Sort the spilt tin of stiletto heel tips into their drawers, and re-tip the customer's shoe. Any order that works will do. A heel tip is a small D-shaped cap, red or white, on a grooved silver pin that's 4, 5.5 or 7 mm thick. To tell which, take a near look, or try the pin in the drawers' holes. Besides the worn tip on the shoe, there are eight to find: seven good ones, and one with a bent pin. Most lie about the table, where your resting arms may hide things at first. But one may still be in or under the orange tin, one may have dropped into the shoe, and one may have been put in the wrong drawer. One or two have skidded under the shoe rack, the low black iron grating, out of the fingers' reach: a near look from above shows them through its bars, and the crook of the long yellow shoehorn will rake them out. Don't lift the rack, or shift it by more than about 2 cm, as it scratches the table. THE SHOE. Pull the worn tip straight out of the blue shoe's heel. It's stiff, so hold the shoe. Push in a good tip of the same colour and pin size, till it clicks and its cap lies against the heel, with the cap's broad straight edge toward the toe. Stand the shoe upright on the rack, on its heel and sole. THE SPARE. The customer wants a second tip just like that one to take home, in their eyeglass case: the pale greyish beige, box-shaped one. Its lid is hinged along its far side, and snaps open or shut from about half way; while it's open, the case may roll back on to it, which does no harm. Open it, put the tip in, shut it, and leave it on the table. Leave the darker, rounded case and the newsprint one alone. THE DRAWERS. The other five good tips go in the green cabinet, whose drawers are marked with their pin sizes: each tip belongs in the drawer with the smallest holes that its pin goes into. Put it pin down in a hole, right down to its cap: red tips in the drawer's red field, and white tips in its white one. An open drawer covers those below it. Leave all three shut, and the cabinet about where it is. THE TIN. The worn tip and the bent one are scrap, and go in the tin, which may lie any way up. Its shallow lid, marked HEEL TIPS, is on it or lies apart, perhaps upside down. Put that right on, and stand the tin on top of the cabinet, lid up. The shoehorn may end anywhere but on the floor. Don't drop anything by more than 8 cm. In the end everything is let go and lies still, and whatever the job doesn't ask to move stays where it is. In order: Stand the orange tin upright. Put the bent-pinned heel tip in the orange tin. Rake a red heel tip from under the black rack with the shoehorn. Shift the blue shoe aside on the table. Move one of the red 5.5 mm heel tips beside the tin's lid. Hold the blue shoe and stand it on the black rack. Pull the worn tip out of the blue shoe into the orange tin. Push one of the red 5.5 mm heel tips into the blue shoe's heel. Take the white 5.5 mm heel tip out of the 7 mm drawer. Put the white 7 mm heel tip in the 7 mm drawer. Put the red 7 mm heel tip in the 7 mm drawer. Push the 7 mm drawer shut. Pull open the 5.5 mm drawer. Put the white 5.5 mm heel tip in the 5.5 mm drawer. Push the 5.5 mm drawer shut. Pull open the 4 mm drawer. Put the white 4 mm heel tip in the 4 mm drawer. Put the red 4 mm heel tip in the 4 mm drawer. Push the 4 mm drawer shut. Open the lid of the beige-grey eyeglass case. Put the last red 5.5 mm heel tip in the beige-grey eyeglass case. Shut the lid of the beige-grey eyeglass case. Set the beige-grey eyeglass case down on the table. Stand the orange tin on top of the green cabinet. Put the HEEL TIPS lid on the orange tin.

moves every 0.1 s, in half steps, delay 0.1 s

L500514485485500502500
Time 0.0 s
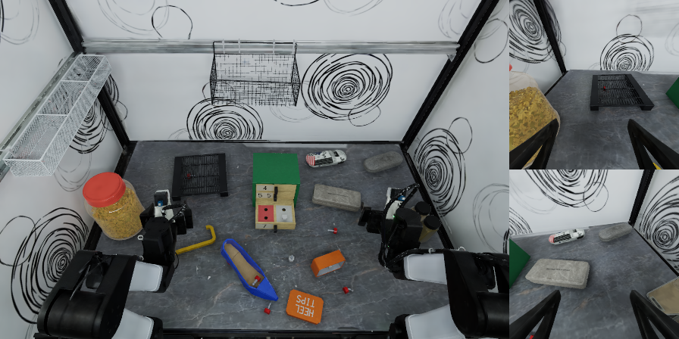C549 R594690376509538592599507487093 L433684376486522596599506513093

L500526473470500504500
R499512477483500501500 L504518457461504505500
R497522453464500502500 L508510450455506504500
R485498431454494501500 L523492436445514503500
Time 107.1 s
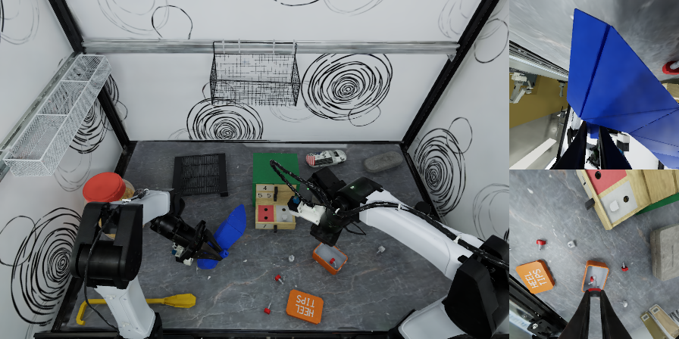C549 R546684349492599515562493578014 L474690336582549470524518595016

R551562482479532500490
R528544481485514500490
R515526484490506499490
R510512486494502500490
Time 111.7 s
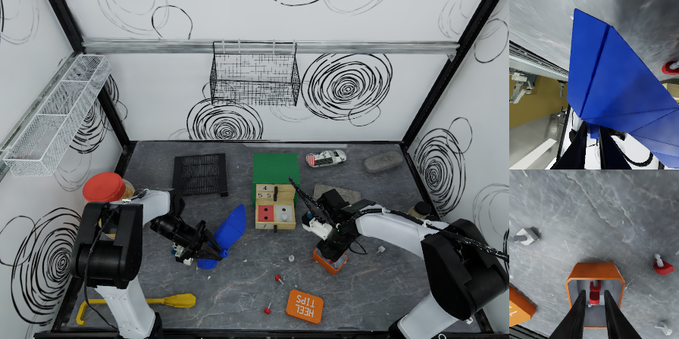C549 R552708346493600507572500570026 L474690336582549470524518595016

R509406461484510489508 L474500505501508523490
R498382464490518491508 L447502509502514544490
R453388453493524490505 L423500534512516564490
R422404438490528485500 L406502551518514574490
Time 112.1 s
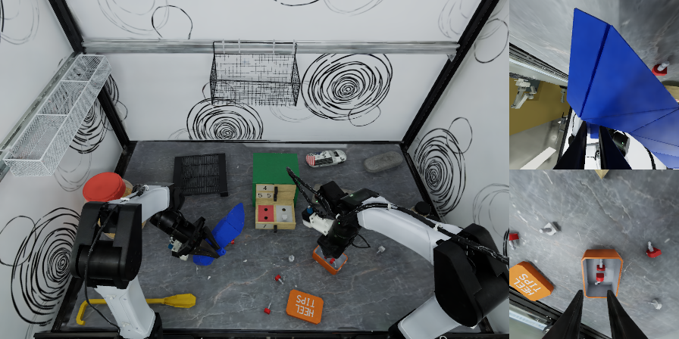C549 R550696343496600502573502568033 L471689339574559469526517595016

R390442426488524484500 L402504565523510578490
R378472425486524483500 L403504574527506577490
R385512439486520483500 L415510571528500569490
R388532455491516489500 L426516568528496562490
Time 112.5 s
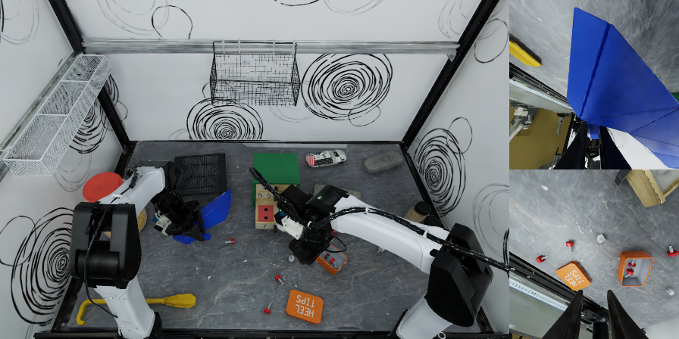C549 R528687332500600497574502567033 L459688351548584477527511596016

R426544476495512490500 L449526547519496543490
R459546492496506493500 L471528535515498527490
R484524506501506496500 L487522523510498515490
R492506512504506499500 L493516517507498510490
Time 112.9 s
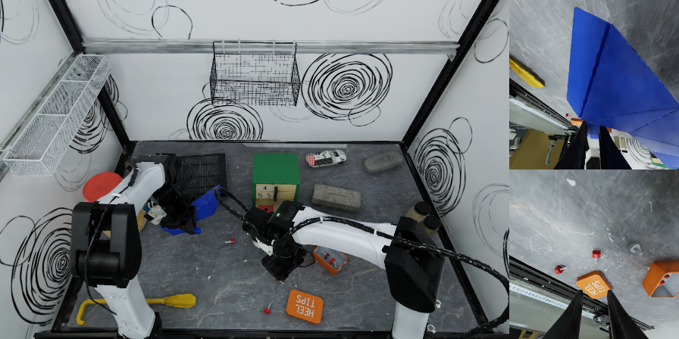C549 R516696326507599491574501567033 L452690356531594484525509597016

R497494512504506501500 L494512513506498508490
R499492512504506501500 L495510509505498506490
R499492510504506501500 L497510510505498506490
R499492510504504501500 L497510510505498506490
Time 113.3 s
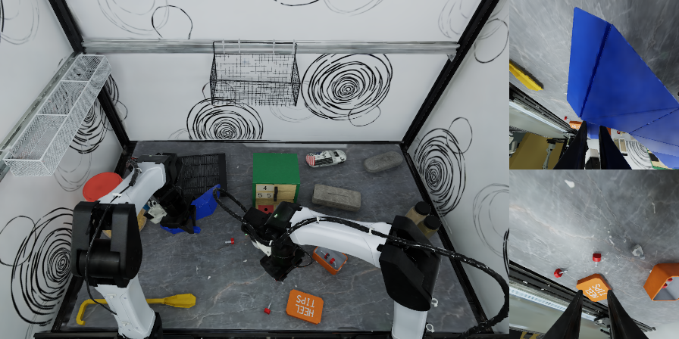C549 R516697326507599492575501566033 L451691357530594485524508597016

R500492508 L498510506
R498492506 L499508502
R501494504 L498506499
R503496503
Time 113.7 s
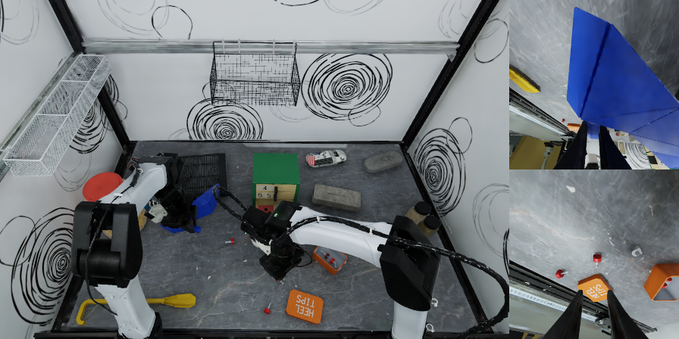C549 R515696327506600492576501565034 L451692358528595487523507597016

R503498503
R503498503
R503498503
R504498501
hold
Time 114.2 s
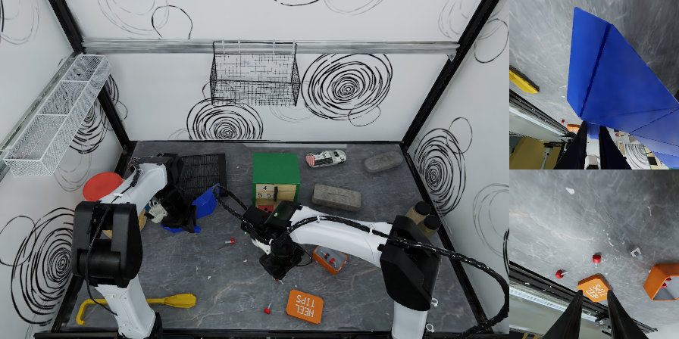C549 R515696327506600492576501565034 L451692358528595487523507597016

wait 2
R510504493485500487500
R521512485472502475500
R518526489463502468500
R517542486460502467500
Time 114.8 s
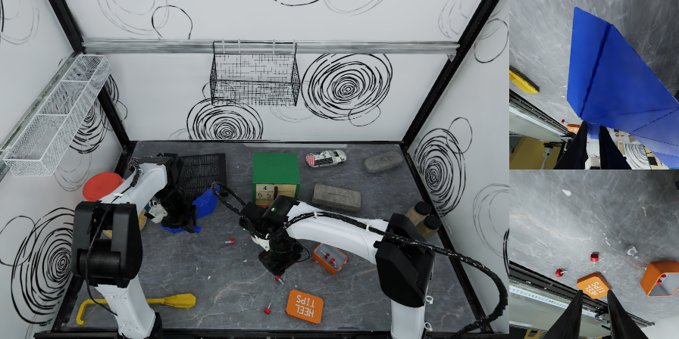C549 R515695329510599489577499564034 L451692358528595487523507597016

R507550490462500472500
R497550495469500478500
R492554500481500488500
R489560501487498494500
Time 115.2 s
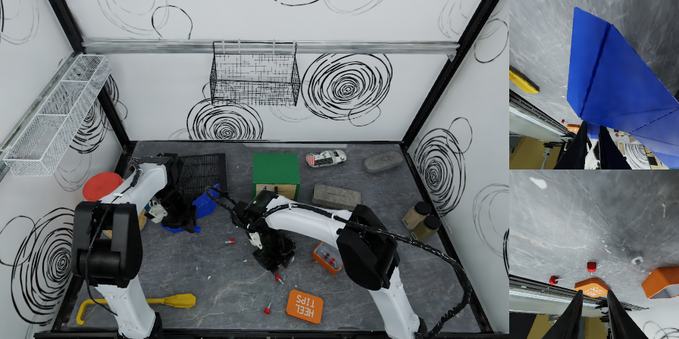C549 R514702331522595476578498563034 L451692358528595487523507597016

R495554496490498497500
R492552498492498500500
R497544497492500500500
R500538494490500497500
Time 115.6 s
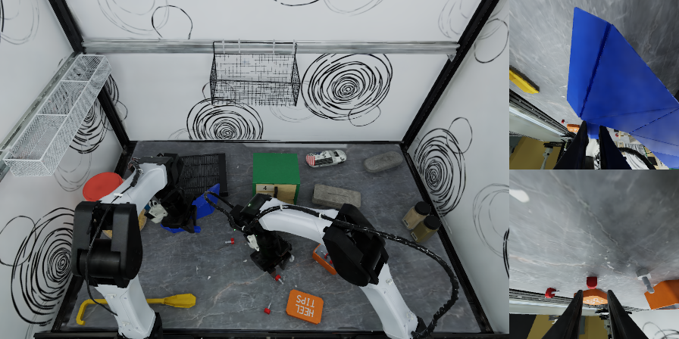C549 R514708332524594474577498563034 L451692358528595487523507597016

R503532490490500497500
R501526488490500497500
R501520488492500498500
R501520488492498498500
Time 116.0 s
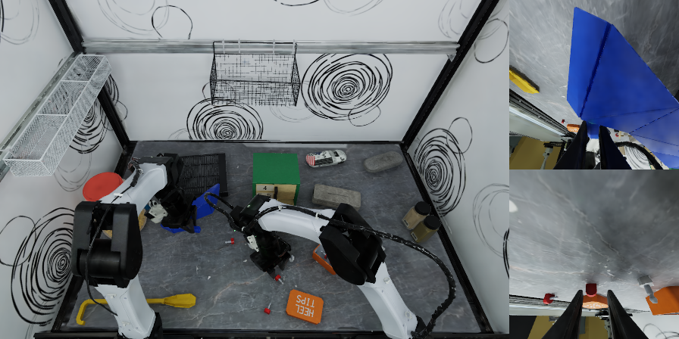C549 R513710332524594474578498563034 L451692358528595487523507597016

R501520488492498498500
R501520488492500498500
R503518488492500498500
R503512490
R502506492
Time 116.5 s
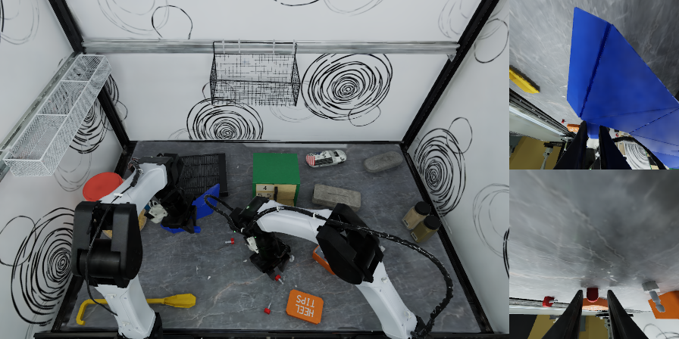C549 R513712331524593472578499563034 L451692358528595487523507597016

R504502495
R503502497
R503502497
hold
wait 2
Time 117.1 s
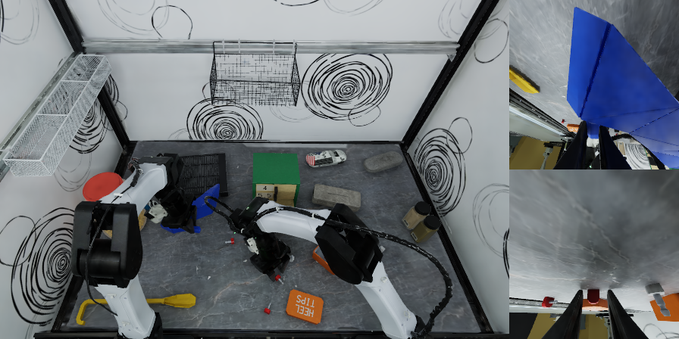C549 R514713331524592470578500563034 L451692358528595487523507597016

hold
hold
R502500501500500500466
R502498501500500500466
R500498500500500500486
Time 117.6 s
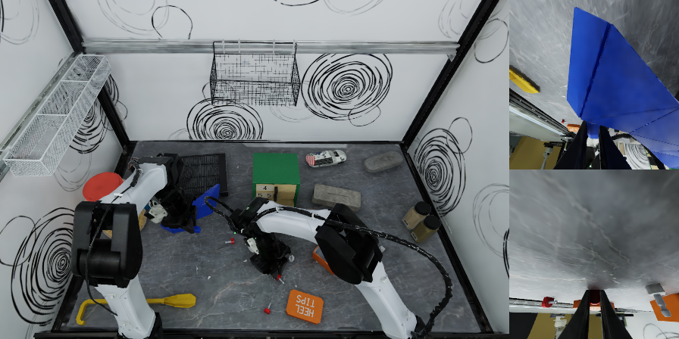C549 R514713331525592470578500563015 L451692358528595487523507597016

R499498502500500500487
R499498502500500500487
R503474503505502497490
R507448504508504494490
R487430523534514499490
R466416544560524507490
R444412555584532520490
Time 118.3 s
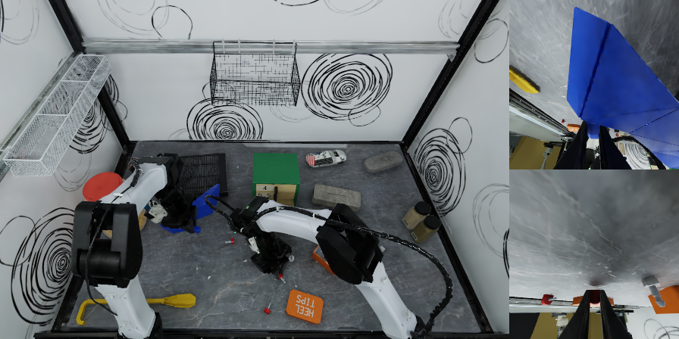C549 R514709332527593476580493559015 L451692358528595487523507597016

R426414560599538531490
R427426556599544539490
R429438556595548545490
R431440559591554554490
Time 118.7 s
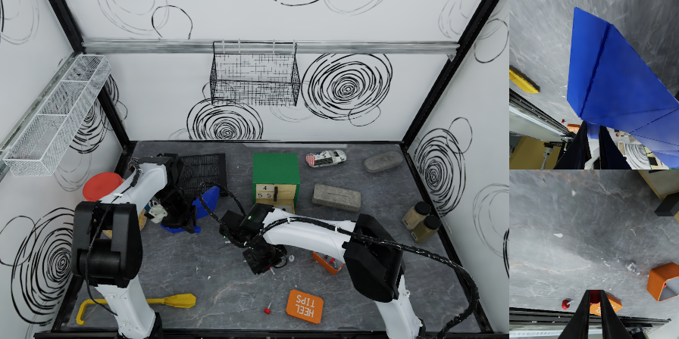C549 R507701335515598509588482545015 L451692358528595487523507597016

R426434560590556562490
R423426557587558573490
R422418554585558581490
R424414553580558590490
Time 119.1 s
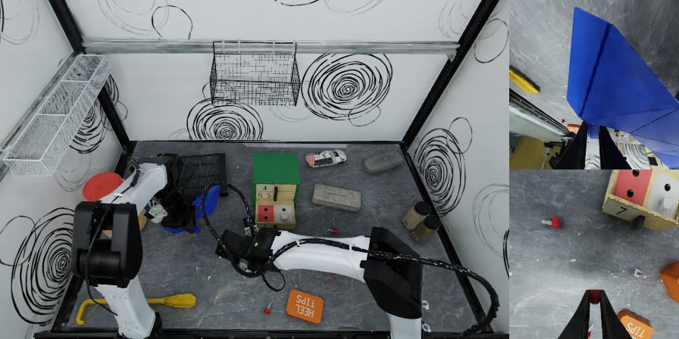C549 R500699337502591542597489520015 L451692358528595487523507597016

R425410551576560597490
R425408549571560604490
R426404545568558610490
R430402540562558616490
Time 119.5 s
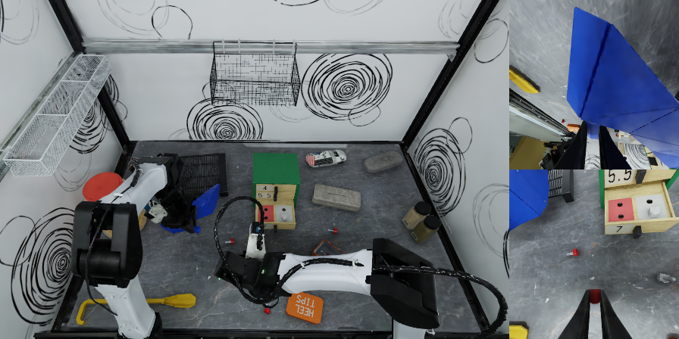C549 R492696340486569571597524496014 L451692358528595487523507597016

R435402537558558621490
R440412534551556623490
R445428530545554624490
R450442527539552622490
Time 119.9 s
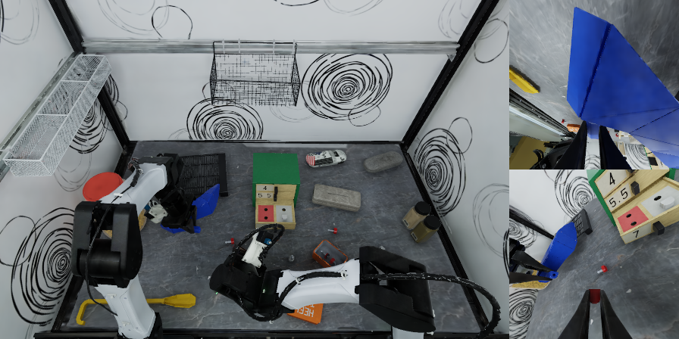C549 R483690344477542588572568487014 L451692358528595487523507597016

R451444523535550623490
R446452522529544613490
R436452521525538605490
R435456516521526579490
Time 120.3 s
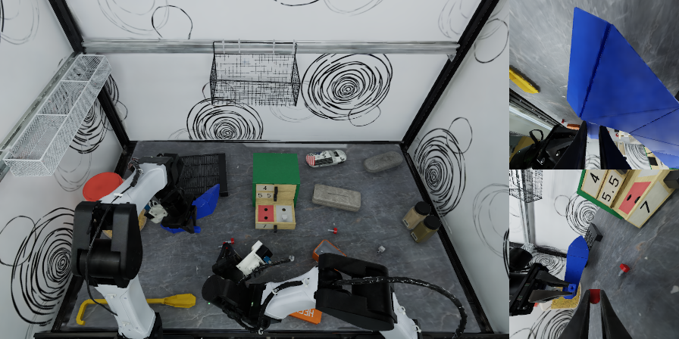C549 R476693346481523595540591486014 L451692358528595487523507597016

R440464512513518554490
R463464506509512534490
R480464503507510525490
R496466499506508521490
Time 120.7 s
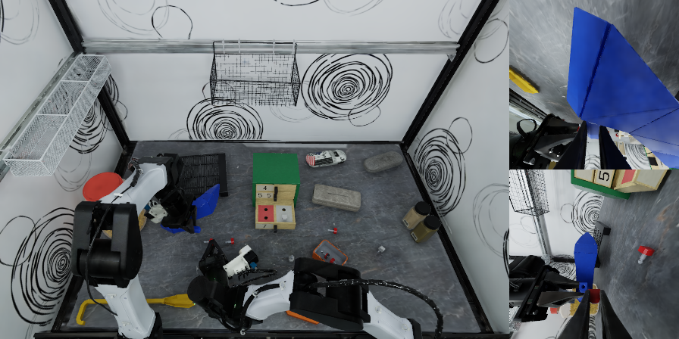C549 R468693349483515597520597488014 L451692358528595487523507597016

R498470499506506516490
R496472499506506516490
R496472499506506516490
R497474497504506514490
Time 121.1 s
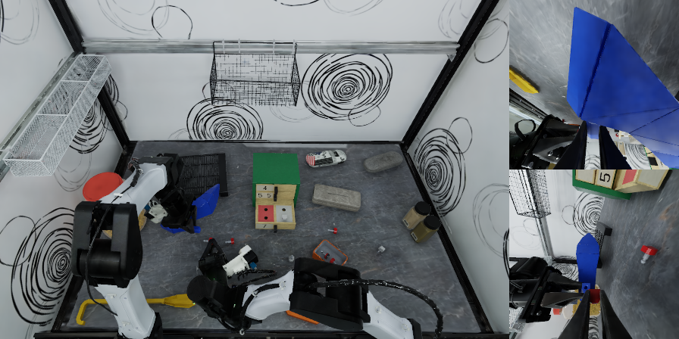C549 R468692349484514598517598489014 L451692358528595487523507597016

R496480499503504511490
R498490499502502507490
R500496500
hold
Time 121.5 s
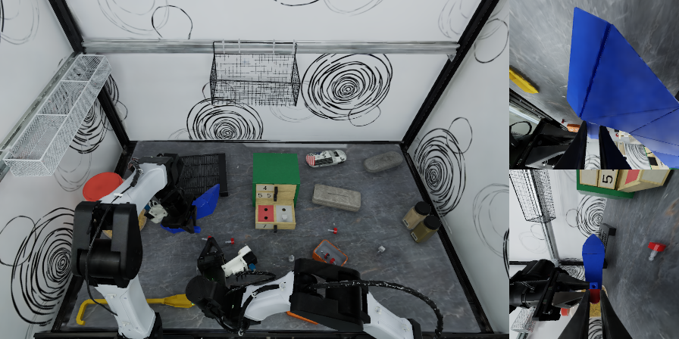C549 R467689348485511598511599491015 L451692358528595487523507597016

hold
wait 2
R501504519499496496490
R501502538502494494490
R500506544502496492490
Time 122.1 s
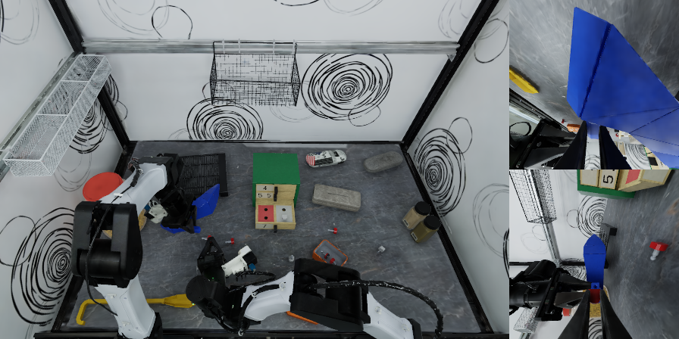C549 R467688349485510598510599491014 L451692358528595487523507597016

R500512544500498492490
R493512531500498494490
R483504516
R485500510
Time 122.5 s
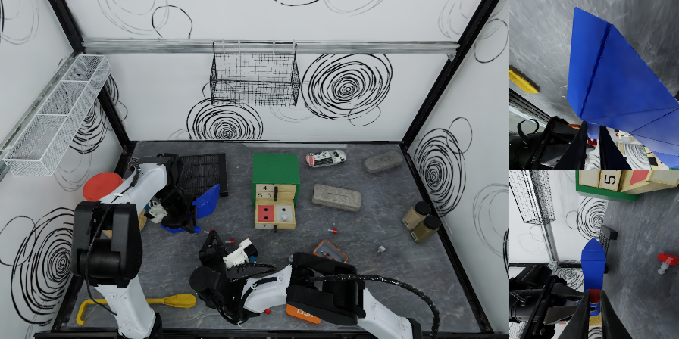C549 R468689354486510599512599492015 L451692358528595487523507597016

R490500507
R494504505
R494504505
R494504505
R494504505
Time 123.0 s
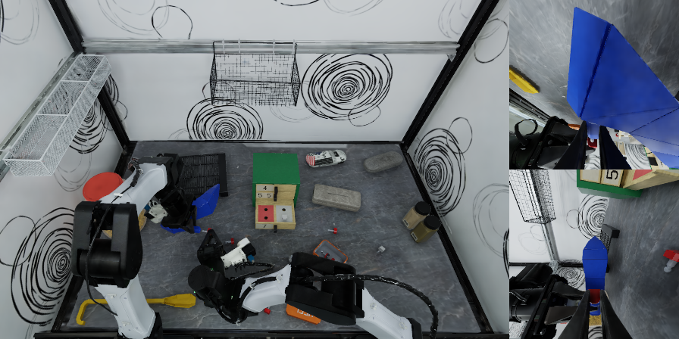C549 R467689355486510598512599492015 L451692358528595487523507597016

R496504505
R499504504
R499502504
hold
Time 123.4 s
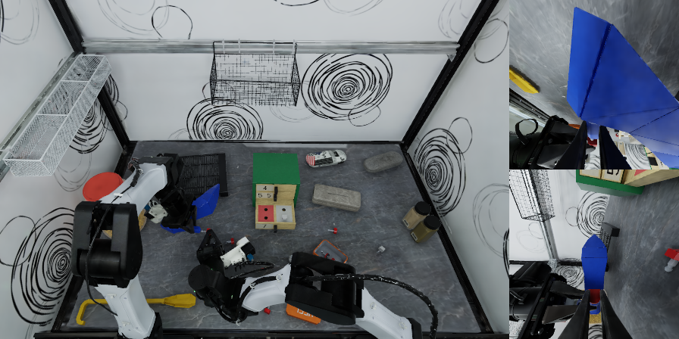C549 R466689355484510598513599492015 L451692358528595487523507597016

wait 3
L502500499
L504500499
L507498498500502500490
L509500498
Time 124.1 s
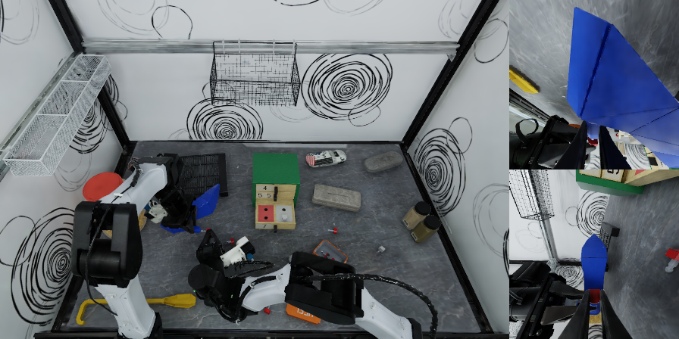C549 R466689355484511598514599492015 L451692358528595487523507597016

L511500497500504500490
L511500497
L513500498500506500490
L514500496
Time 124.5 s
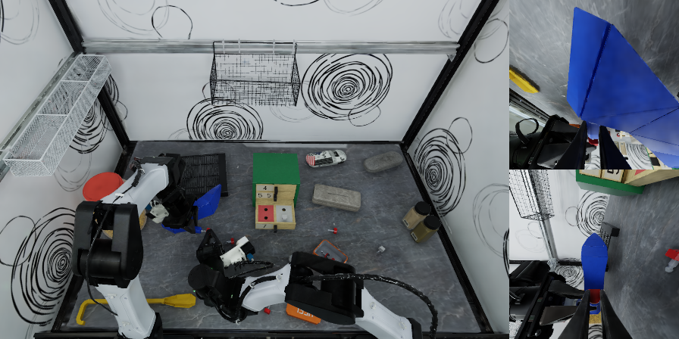C549 R466690355484511598514599492015 L452692358528595486525507597016

L516500496500506500490
L518500495500506500490
L514500496
L509498496
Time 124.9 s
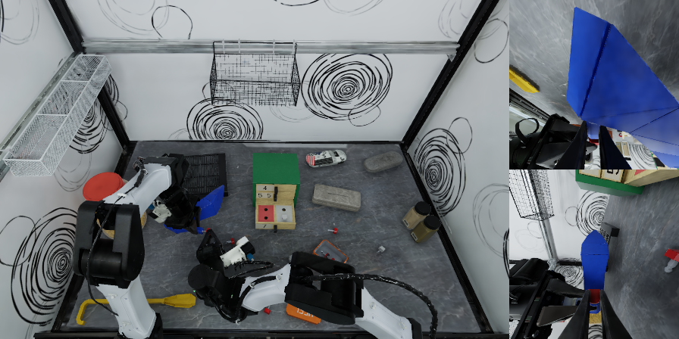C549 R466690355484511598514599492015 L454692357527595486528507596016

L505498497
L505498497
L505498497
L505500497
L504498499
L502500499
L502498499
hold
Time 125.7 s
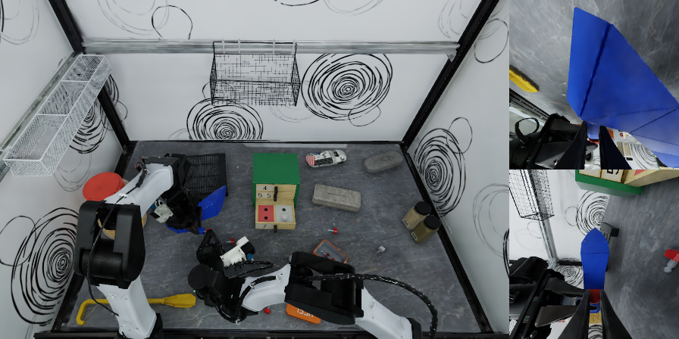C549 R466690355484511598514599492015 L455692357527595485528507596016

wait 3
R501500498500504500490
R501502498500506500490
R499504498500508500490
R499506498500508500490
R496506499500508500490
R494506498
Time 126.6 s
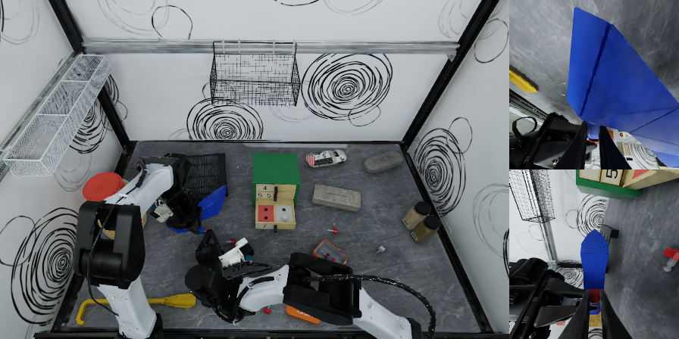C549 R466690355488510599513599492015 L455692357527595486528506596016

R486506498499500502490 L506498495497500495490
R480506498 L512496493496500493490
R478504498498492501490 L515496492496500491490
R478504496498492501490 L517496491495502490490
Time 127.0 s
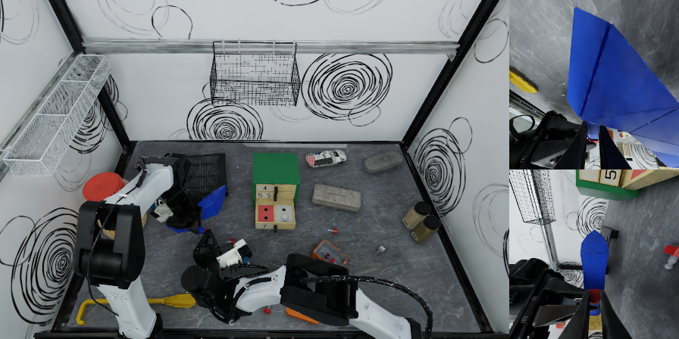C549 R464690355490509599512599492015 L455692357527595486528506596016

R481504494498490501490 L517496491495502490490
R483504495498490501490 L515496492496502493490
R483504495498490501490 L515496492496502493490
R483504493498492501490 L515496492496502493490
R483504493498492501490 L515496492496502493490
R483504495498492501490 L515496492496502493490
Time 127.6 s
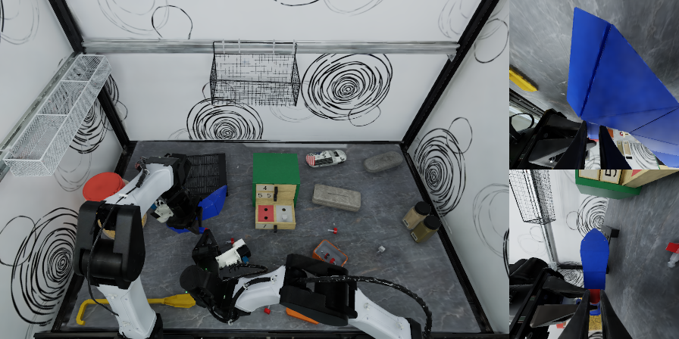C549 R464690355490509599512599492015 L455692357527595486528506596016

R486504498498492499490 L515496492496502493490
R486504498498492499490 L515496492496502493490
R486504498498492499490 L515496492496500493490
R486502498498492499490 L515496492496500493490
R488504499498492499490 L515496492496500493490
R488502499498492499490 L512496493496500493490
R488502499498492499490 L512496493496500493490
R488502499498492499490 L515496492496500493490
R488502499498492499490 L512496493496500493490
R488502499498492499490 L512496493496500493490
R494502500498496499490 L505498497499500498490
R501500502500500500490 L498500501500500500490
R503502503
R503502503 L498500501501500502490
L496500501
L496500501
R502502501500500500516 L496500501
R502502501500500500516 L496500501
R502502501500500500514 L497500503
